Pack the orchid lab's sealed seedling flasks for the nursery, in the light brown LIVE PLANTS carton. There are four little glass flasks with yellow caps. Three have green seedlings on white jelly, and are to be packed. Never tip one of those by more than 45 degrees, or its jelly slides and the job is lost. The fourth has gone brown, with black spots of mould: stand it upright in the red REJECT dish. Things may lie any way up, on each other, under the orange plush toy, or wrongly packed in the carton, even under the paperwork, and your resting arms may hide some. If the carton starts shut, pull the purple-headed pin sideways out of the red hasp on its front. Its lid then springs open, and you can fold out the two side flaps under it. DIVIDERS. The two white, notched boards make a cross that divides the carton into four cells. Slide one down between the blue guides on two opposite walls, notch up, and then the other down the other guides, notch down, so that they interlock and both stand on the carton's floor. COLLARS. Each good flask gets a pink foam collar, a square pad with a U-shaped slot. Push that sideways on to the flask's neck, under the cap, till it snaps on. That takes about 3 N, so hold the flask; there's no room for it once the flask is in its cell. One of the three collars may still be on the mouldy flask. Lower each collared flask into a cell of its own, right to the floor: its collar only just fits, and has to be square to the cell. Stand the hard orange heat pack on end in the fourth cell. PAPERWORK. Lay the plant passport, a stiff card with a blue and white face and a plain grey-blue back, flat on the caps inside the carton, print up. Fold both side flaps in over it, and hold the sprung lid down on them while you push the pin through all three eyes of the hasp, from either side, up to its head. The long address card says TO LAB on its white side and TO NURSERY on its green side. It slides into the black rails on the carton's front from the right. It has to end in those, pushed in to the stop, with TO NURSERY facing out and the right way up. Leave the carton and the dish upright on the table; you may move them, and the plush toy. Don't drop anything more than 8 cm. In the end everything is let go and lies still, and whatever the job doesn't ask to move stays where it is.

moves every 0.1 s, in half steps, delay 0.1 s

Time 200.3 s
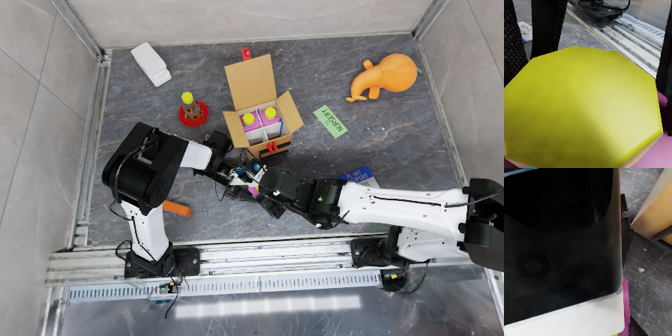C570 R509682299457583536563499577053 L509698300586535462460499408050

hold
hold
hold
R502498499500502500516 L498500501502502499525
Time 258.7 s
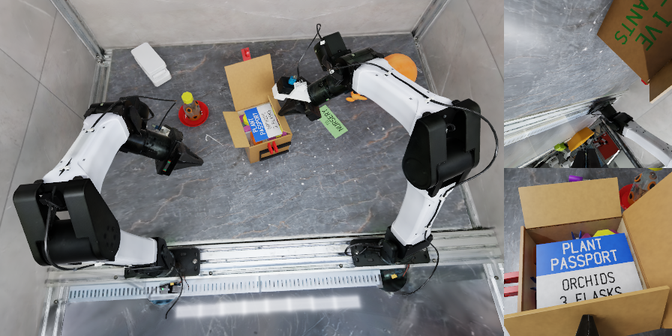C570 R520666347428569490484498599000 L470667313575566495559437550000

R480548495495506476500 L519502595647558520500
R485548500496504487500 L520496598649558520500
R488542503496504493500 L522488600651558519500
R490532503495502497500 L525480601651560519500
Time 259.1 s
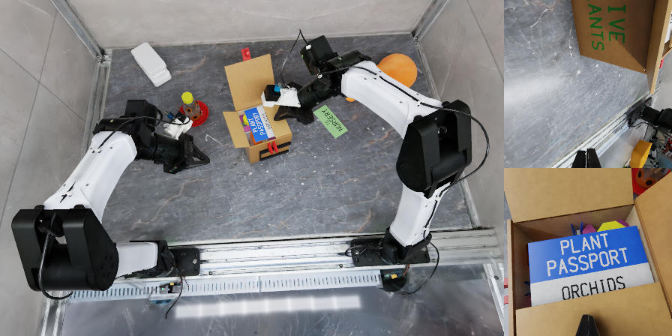C570 R518669347435575492486498599000 L474671315571570509571430492000

R492532500493502498500 L525472603654560521500
R495524495494500500500 L529464602655560518500
R496518493496498501500 L530458599657560518500
R496518493 L536458596649556512500
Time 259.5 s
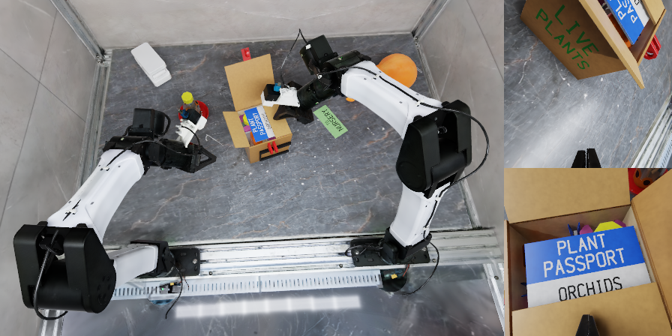C570 R518669347435576492486498599000 L476674318571567521566447447000

R496518493 L541458592641554508500
R500502492492500502500 L546462597621542507500
R503486489490500501500 L552466602602534508500
R530462489490498503500 L558450602574520510500
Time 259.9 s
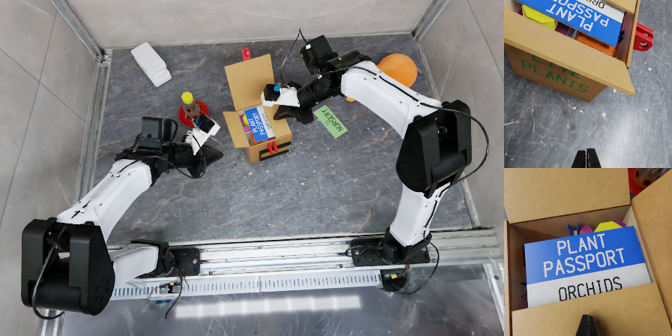C570 R518669346435576491486499599000 L482679324573562527552475418000

R556438490493496506500 L557436598551506510500
R592432503498496507500 L566410602542502515500
R617430508501498510500 L572406598535498519500
R597438504503496510500 L572436586529500523500
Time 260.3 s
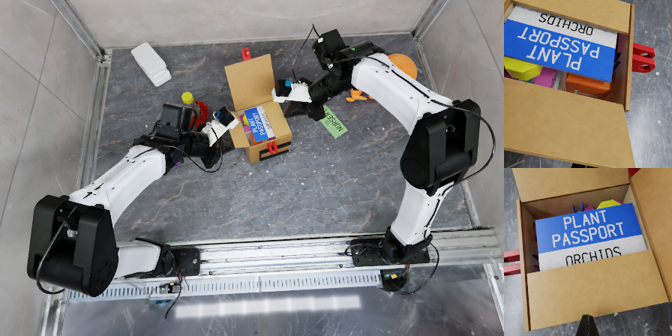C570 R531666349437577491488502599000 L491673330569568526549484414000

R563450495505494511500 L569466576526500524500
R521458488503492512500 L554490572524500518500
R497464482501492512500 L544498575527498513500
R492464486501494512500 L537496573530498504500
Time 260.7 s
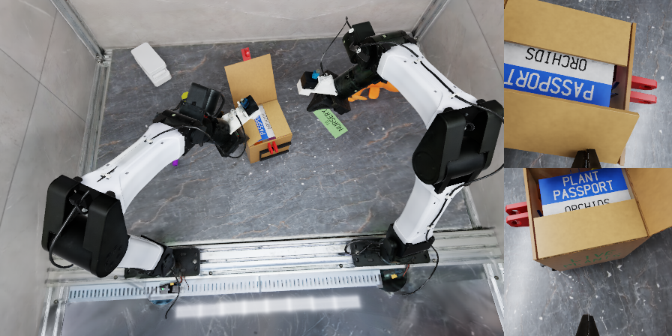C570 R540664350438578491487501599000 L497673332558579520549487414000

R489464491501496512500 L537498571533500499500
R489464491502498514500 L537498571536500494500
R488462493502498514500 L539498570535500492500
R490466494503498512500 L539496570537500492500
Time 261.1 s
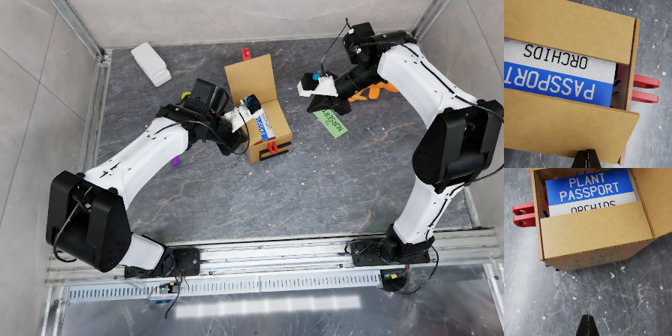C570 R540662349436576490486501599000 L497673332555581519549486414000

R493474496502498508500 L539496570537500492500
R495486497 L539496570537502492500
R498498499 L539498570537502492500
L539498570537502492500
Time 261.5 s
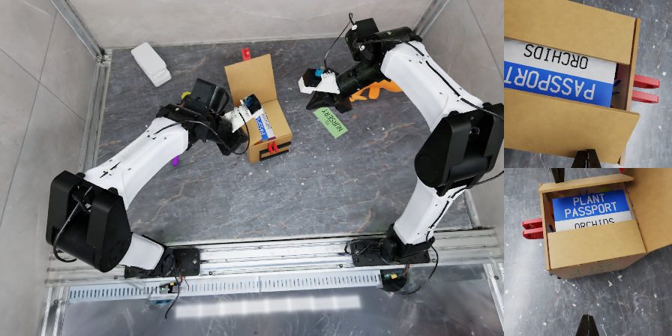C570 R539659348433574490485499599000 L497673332555581519550486414000

R502504501 L539496570537502492500
R502504501 L539496570537502492500
R502504501 L539496570537502492500
R501504502 L539498570537500492500
R501504502 L539496570537500492500
R501504502 L539496570537502492500
R501504502 L539496570537502492500
R501504502 L539496570537502492500
R500500500 L500500500500500500500
hold
L502500506
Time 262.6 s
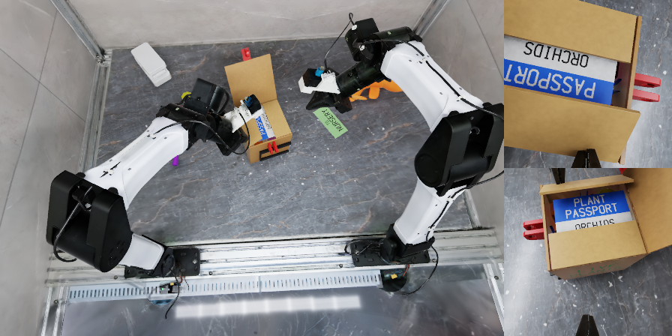C570 R539659348433574490485499599000 L495675328552585513551482416000

L515486531519500493500
L523478552528502488500
L527476559532502487500
L528474563534502486500
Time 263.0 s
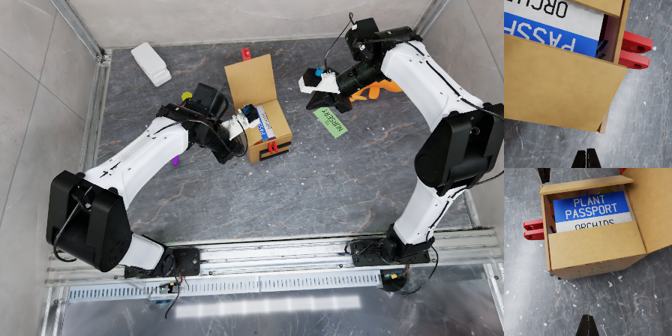C570 R539658348433574490485499599000 L493676324549587507551477417000

L528472563534502486500
L528472561534500486500
R500502500 L527474557532500487500
L523476552530500487500
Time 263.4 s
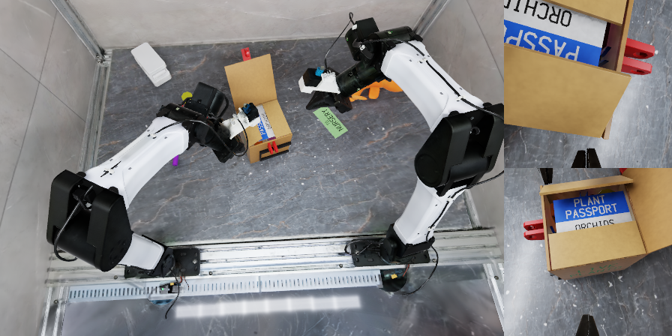C570 R539658348433574490485499599000 L494675327551585511551481416000

L521478544524502489500
L516482535521502492500
L513486525515500494500
L510490520513500494500
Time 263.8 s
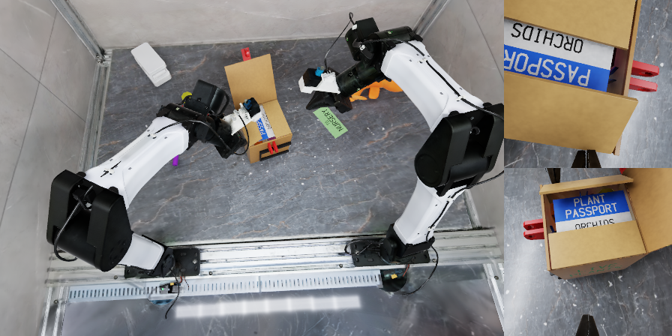C570 R539659348434574490485499599000 L495674330553584515551484415000

L510490520511500495500
L511490518511500495500
L511488518509500495500
L511488518509500495500
